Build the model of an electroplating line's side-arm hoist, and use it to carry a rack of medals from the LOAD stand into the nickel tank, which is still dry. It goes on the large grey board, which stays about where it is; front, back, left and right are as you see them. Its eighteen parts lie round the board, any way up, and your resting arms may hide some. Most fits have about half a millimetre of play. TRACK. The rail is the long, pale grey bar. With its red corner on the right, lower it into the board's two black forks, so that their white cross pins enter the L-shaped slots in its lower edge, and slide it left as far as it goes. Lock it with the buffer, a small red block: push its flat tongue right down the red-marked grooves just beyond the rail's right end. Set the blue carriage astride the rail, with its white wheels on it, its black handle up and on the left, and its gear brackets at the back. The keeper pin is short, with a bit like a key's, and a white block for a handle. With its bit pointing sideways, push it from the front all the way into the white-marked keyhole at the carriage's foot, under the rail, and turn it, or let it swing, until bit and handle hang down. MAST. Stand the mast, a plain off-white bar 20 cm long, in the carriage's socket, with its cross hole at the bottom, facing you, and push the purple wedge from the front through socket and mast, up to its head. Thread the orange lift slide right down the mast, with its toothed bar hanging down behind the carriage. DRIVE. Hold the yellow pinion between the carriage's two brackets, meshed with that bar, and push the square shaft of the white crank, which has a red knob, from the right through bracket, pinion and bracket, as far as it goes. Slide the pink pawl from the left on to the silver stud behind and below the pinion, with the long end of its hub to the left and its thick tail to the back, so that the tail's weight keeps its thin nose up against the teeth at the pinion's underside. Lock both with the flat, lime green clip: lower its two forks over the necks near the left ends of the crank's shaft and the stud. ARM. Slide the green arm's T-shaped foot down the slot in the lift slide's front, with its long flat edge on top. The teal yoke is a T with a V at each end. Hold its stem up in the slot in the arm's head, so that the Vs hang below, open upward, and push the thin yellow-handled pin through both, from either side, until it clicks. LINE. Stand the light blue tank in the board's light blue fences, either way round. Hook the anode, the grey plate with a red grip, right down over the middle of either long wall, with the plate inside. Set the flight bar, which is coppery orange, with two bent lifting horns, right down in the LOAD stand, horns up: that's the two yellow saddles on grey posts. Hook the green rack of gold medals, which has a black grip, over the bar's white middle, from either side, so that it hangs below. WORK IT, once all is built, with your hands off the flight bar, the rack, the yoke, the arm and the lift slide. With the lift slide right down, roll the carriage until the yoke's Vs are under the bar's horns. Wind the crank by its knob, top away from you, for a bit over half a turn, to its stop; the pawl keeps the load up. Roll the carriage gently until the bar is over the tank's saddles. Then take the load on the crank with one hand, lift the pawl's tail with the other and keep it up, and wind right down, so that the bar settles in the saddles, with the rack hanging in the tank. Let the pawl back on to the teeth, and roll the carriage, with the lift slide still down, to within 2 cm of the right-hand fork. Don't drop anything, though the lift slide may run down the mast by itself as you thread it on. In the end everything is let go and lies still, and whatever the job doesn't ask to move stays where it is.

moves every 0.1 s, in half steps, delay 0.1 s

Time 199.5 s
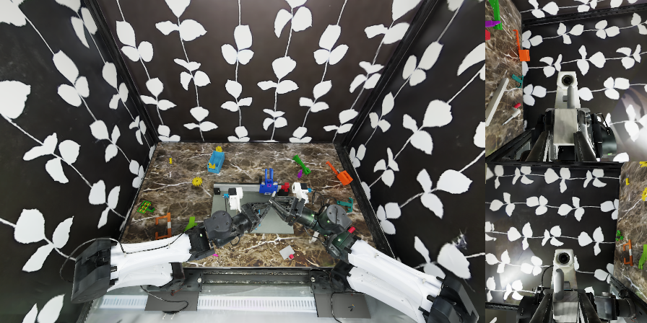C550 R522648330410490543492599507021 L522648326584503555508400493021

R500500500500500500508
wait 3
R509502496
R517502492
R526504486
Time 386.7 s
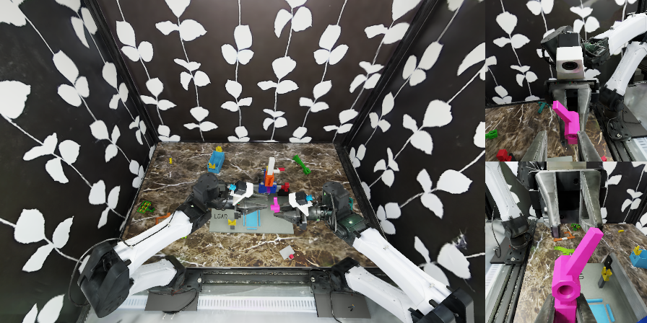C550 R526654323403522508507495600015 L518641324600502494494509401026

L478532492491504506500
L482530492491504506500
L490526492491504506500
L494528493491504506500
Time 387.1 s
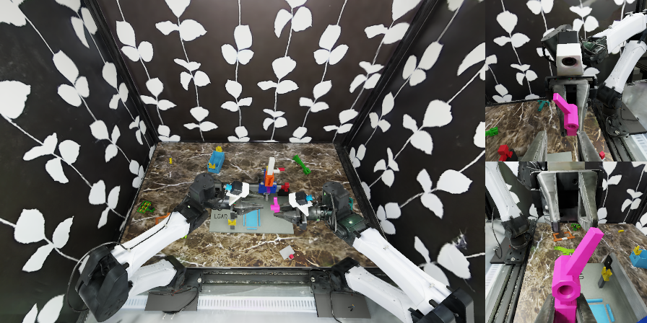C550 R526654323403522508507495600015 L515641324600503494494509401026

L497530495491504506500
L497530497491504506500
L497530497491502506500
L498526498493502506500
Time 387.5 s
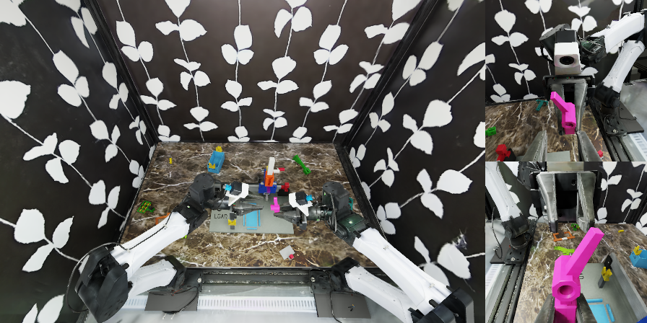C550 R526654323403522508507495600015 L515642323600503493493508401026

L498518498495502503500
L500508500
L500506502
hold
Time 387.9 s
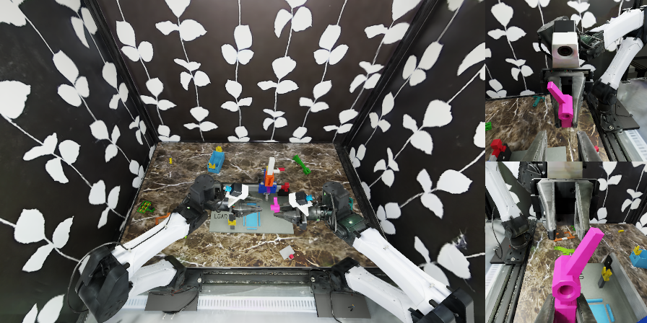C550 R526654323403522508507495600015 L515645323600505492492506401026

hold
hold
hold
hold
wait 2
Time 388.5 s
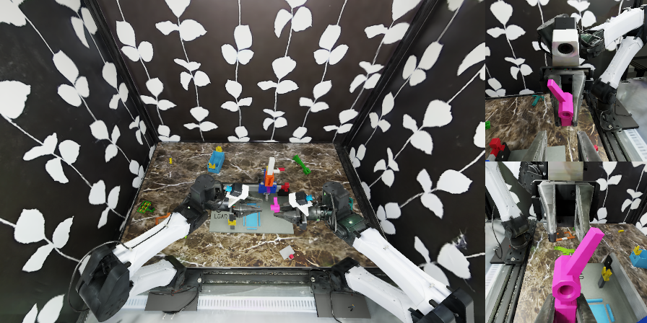C550 R526654323403522508507495600015 L515645323600505492491505401026

R513500503502500498490 L491500504500500502500
R524500505505500497490 L481502508499500504500
R529500512518498498490 L480512523490506510500
R530494516529494500490 L486518532483512518500
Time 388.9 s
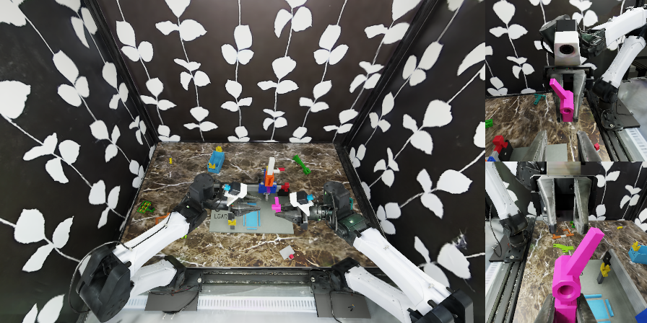C550 R528656324403523510509496599015 L513646325600506493492504400026

R523492522546490502490 L501526545474518522500
R518496527554488503490 L514532548467524526500
R511500532562486501490 L521540540462524523500
R510502535570486501490 L521542532461524521500
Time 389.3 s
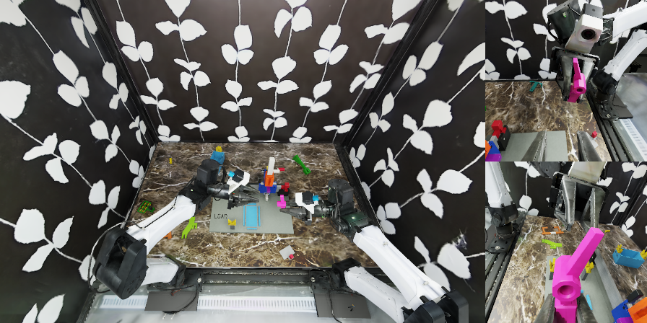C550 R532657329403522514509480597015 L514651335598515485487490401026

R507506533572488501490 L526536515467522515500
R505508534574490500490 L530526508472518510500
R503504532576490500490 L529512492480514504500
R503502532578492500490 L530502485486510501500
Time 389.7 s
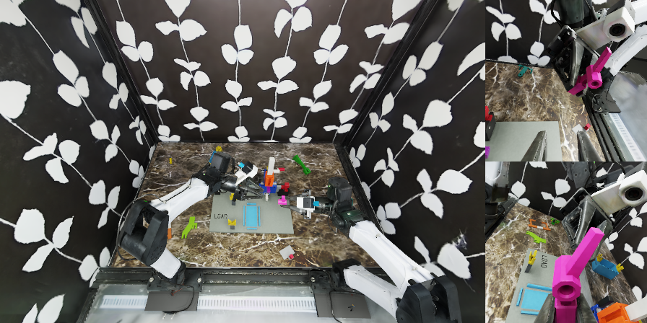C550 R534660335403519516506453588015 L518658341595520476482472406026

R502502530578492500490 L523490483492508500500
R502502528578494500490 L516486488495506497500
R502502526573494498490 L509488494
R503500522569496499490 L507488496
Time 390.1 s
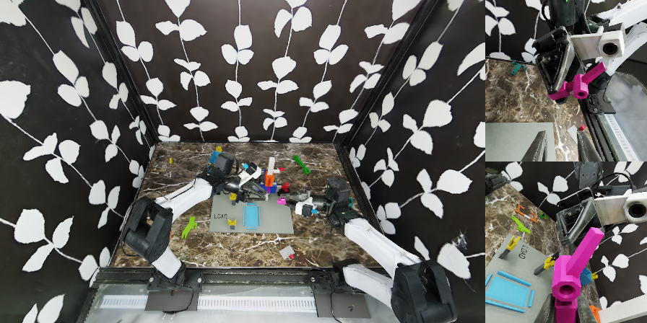C550 R534663340403514520503428569015 L520659340594520473480469407026

R501496516563496499490 L505490495
R503496512557496498490 L505492493
R502494510549496498490 L505492493
R502496508541498499490 L505492495
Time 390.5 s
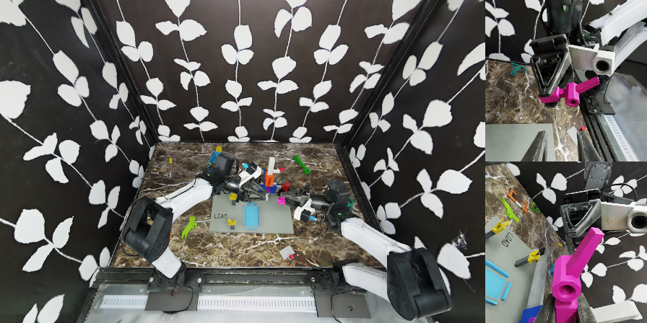C550 R535664342403510522502412548015 L521659340594519472479468408026

R501498504531498500490 L503492497
R502500502524498499490 L500496500
R502498502518498498490
R502500502512500499490
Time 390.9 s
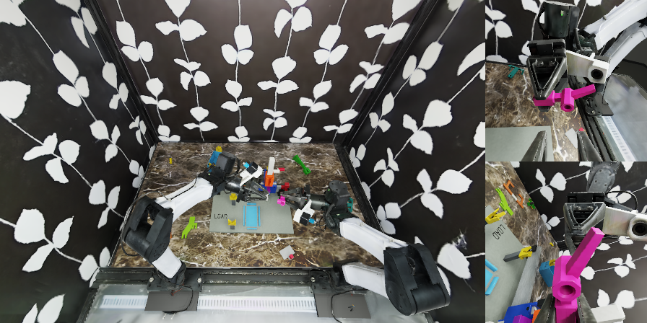C550 R535663343403507522501407536015 L521658339594518471478468408026

R500502502506500501490
hold
R500504502
hold
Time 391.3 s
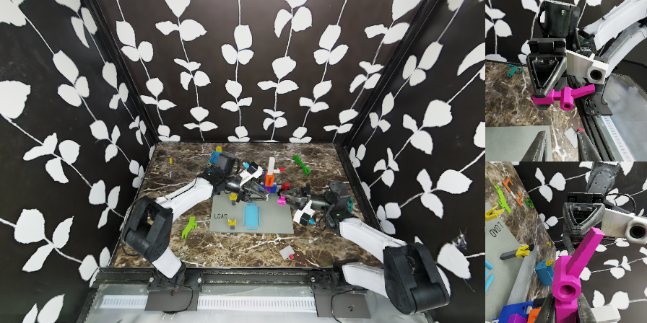C550 R535663343403506522501405532015 L521658339594519471478467408026

hold
hold
hold
L511502496
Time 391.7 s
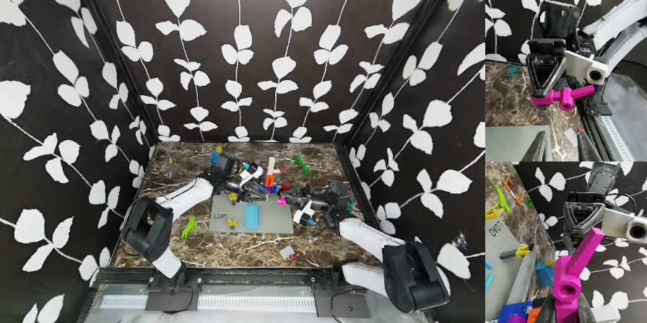C550 R535663343403506523501405532015 L521658339594519471478467408026

L523504493500502500500
L533506491
L537510492
L532508497
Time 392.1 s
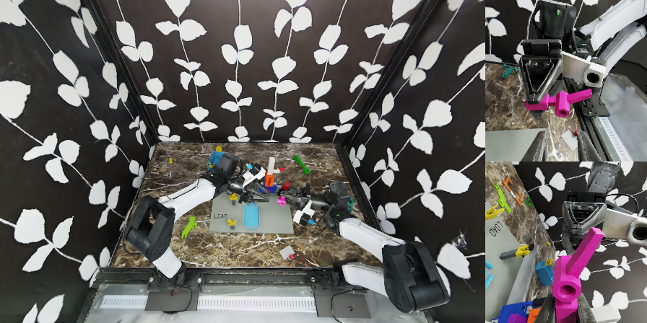C550 R535663343403506522501405532015 L524658337593518468475466409026

L527508500502494502500
L521510504502494502500
L521514502502494502500
L521516502500494502500
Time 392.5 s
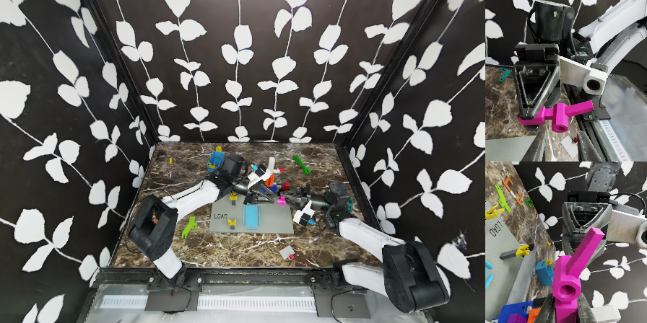C550 R535663343403506522501405532015 L528658336593518467474467409026

L520516500500494502500
L513516503500494502500
L513516503500494502500
L515518501500494502500
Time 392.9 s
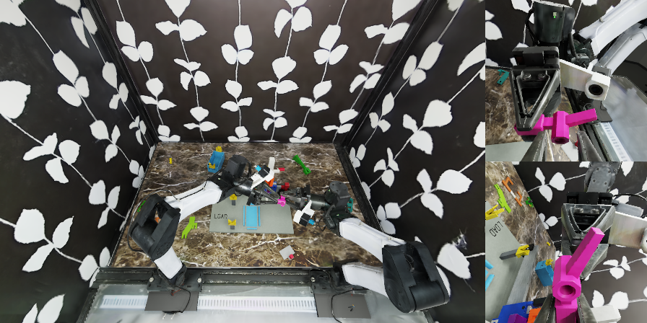C550 R535663343403506522501405532015 L531658335593517467474468409026

L512518499500494502500
L508518500501494504500
L503518503499494504500
L501516504499494504500
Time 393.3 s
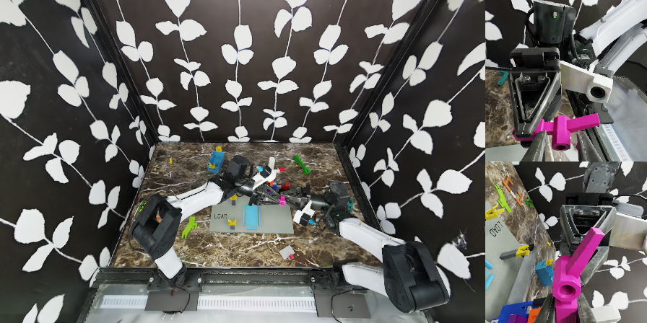C550 R535663343403506522501405532015 L532658335593517468474468409026

L500516502498494502500
L500516502498494502500
L500514502
L502504502
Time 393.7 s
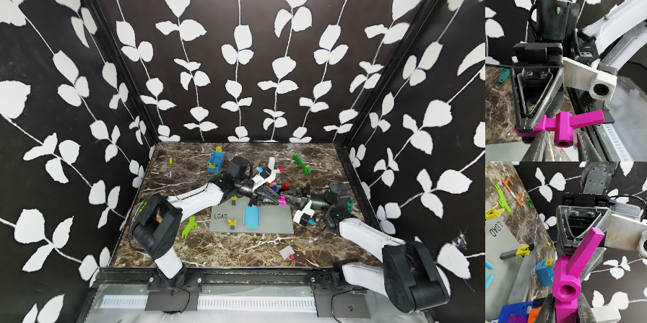C550 R535663343403506522501405532015 L532660335593518469476467409026

hold
hold
hold
hold
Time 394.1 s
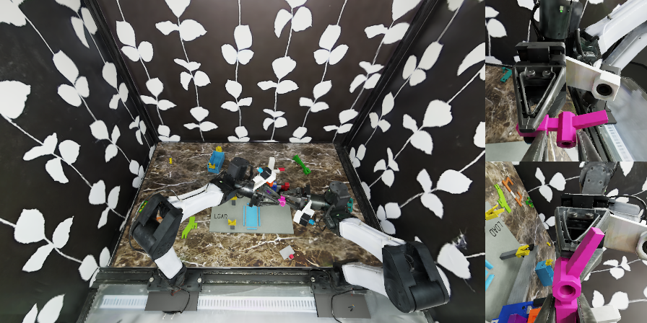C550 R535663343403506522501405532015 L533660336594518470477467408026

hold
L498500498500500500473
L498500500500500500473
L498500500500500500484
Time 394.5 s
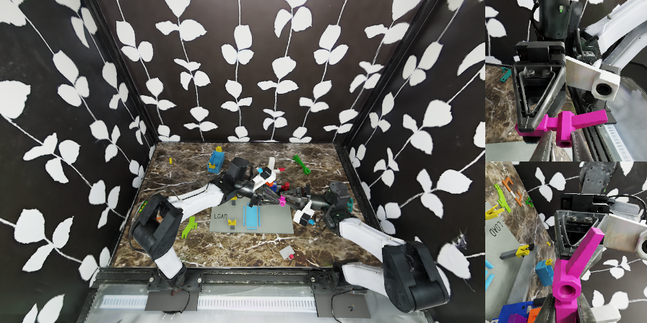C550 R535663343403506522501405532015 L533660335594518470477467408016

L498500500500500500484
L498500500500500500484
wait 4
R500500500500500500514
R500500500500500500510
R500500500500500500508
hold
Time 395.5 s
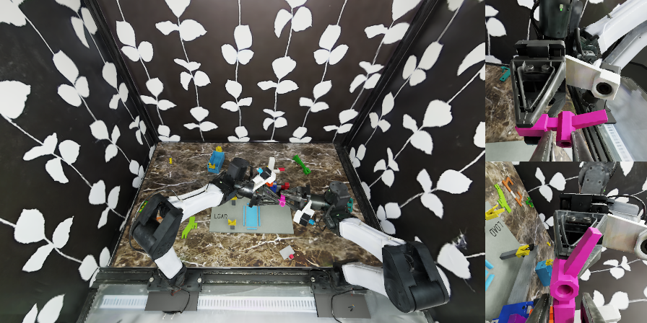C550 R535663343403506522501405532026 L533661335594518470477467408016

L502496500
L502496500
R508500498 L500496500
R516498497
R523498493 L500496500
R524498489 L500496500
R523496485 L500496500
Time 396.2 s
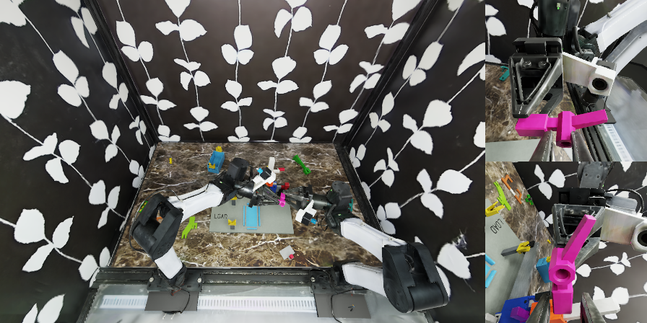C550 R538664344403506524502406533025 L533661335594518470477466409016

R523496483504494499500 L500496500
R522496481503494497500 L500496500
R521496481503494497500 L500496500
R517494484504494499500 L500496500
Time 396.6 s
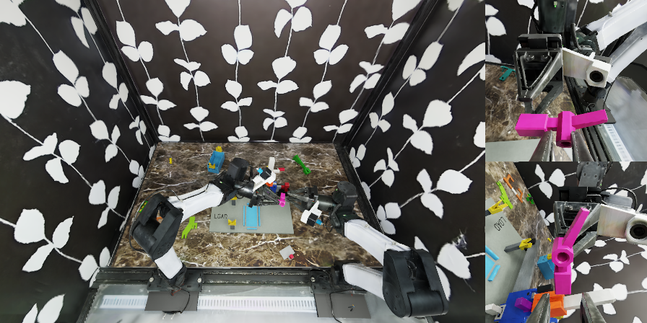C550 R542664343403507524502406534025 L533661335594519470477466409016

R515492486504494499500 L500496500
R514490489504494499500 L500496500
R514488489506496501500 L500496500
R509484492508496500500 L502496500
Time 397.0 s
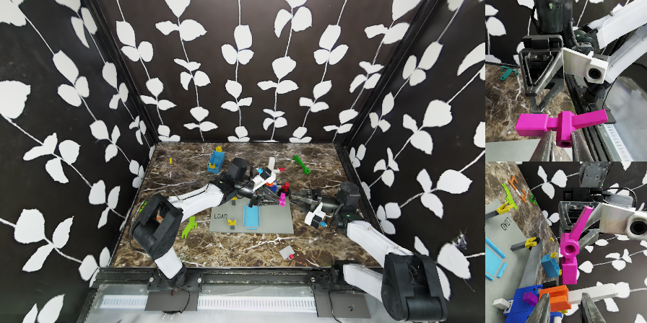C550 R545665341403508524501406535025 L533661335594519470477467409016

R505482493508496500500 L502496500
R501484494508494500500
R499484496508496500500 L500496502
R500482498508496500500 L500496502
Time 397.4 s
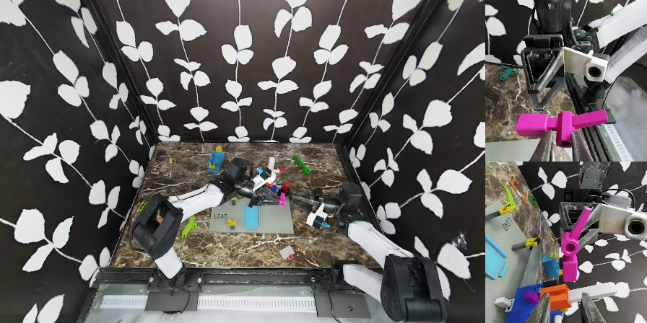C550 R546665341403507523501406535025 L533661335594519470477467409016

R500484498508496500500 L500496500
R500484498508498500500
R500488498506498499500
R500494500
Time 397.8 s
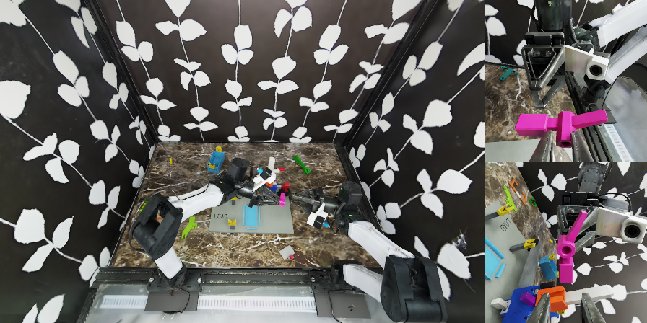C550 R546663340403507522501406533025 L533661335594519470477467409016

hold
hold
R500504500
hold
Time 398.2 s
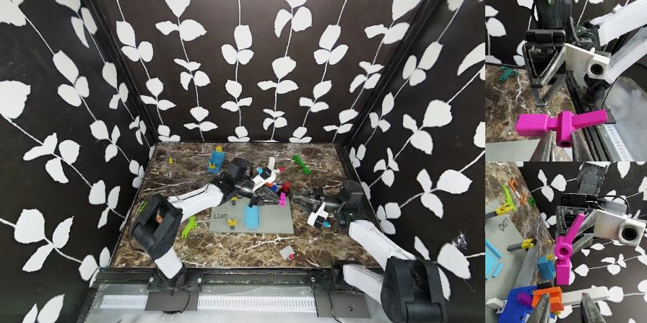C550 R546662340403507522500405531025 L533660335594518470477467408016

hold
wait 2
L501486504503500497490
L501472506509500494490
L499446516518498490490
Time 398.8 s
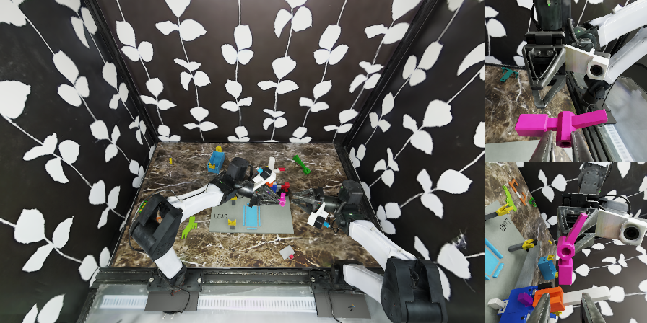C550 R546663340403507522500405532025 L533659335594518470477468408016

L499430523526498486490
L495418542535496482490
L488420560539492481490
L484430575543490482490
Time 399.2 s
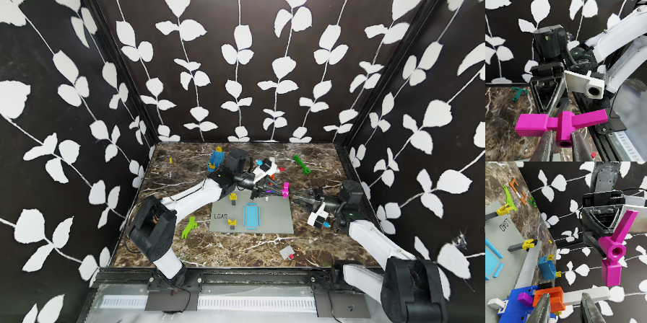C550 R546663340403507522500405532025 L533647340596514474476484404016

L481442582544488484490
L481462584541488489490
L484484587537488492490
L489506574526492496490
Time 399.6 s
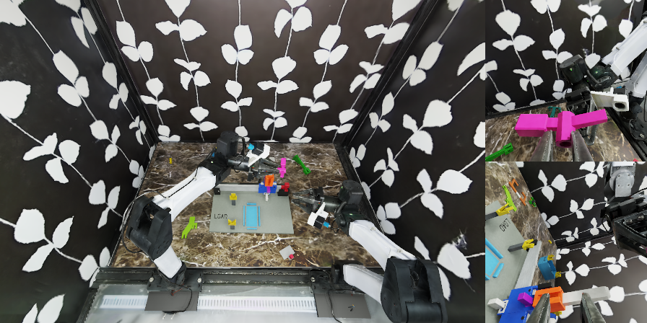C550 R546663340403507522500405532025 L530631352598508484483513402016

L487508574524492499490
L482504578528490498490
L481502574526490498490
L477512581527488500490
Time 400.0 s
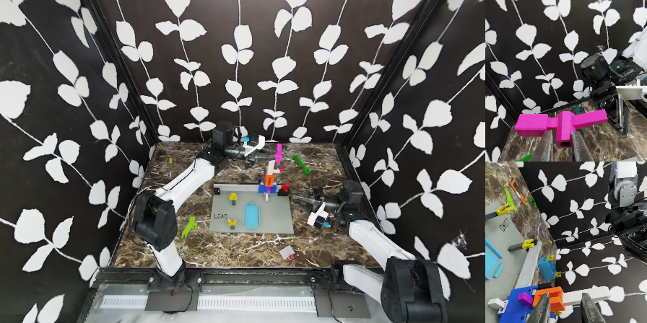C550 R546663340403507522500405532025 L527627363599506490489531406016

L477522585525488501490
L478528587523488503490
L476546589517488504490
L476558589513490505490
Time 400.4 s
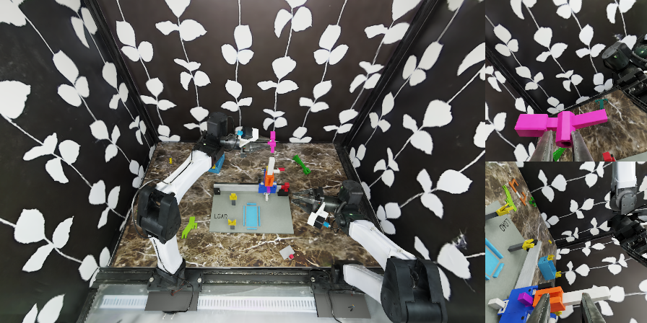C550 R546663340403507522500405532025 L522624374600505498496547412016

L477570593512490508490
L485566571506492507490
L487576562500494508490
L490586557495494507490
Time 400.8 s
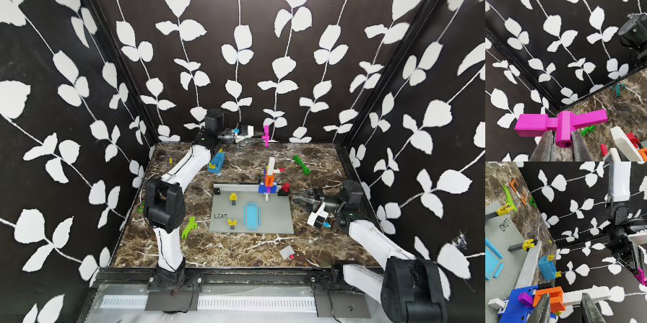C550 R546663340403507522500405532025 L519629386600506504500555417016

L488598566493494508490
L488590558491494508490
L491594551490494508490
L493594544487496507490
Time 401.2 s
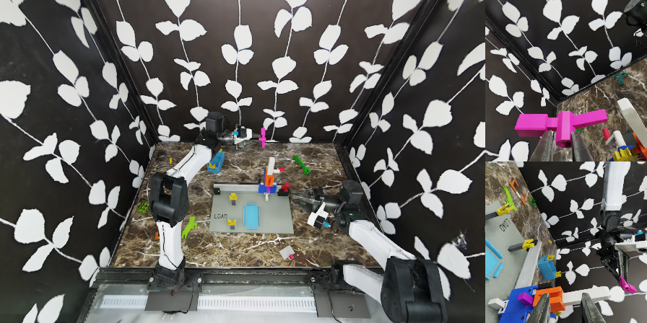C550 R546663340403507522500405532025 L517639393599509506500555416016

L494606546485496507490
L495598542485496507490
L493604536483496508490
L494604530481496508490
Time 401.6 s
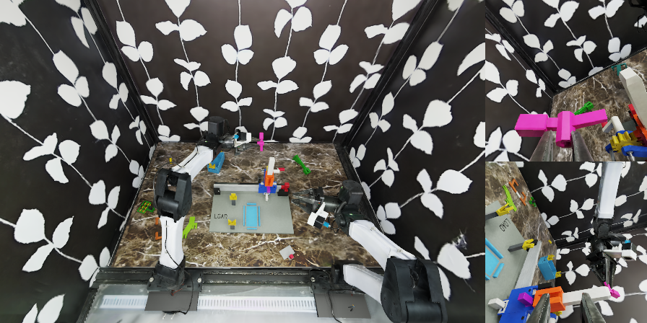C550 R546663340403507522500405532025 L516649397599512507500551414016

L494616528479496509490
L495608526479496509490
L494620522475494509490
L493626516473494510490
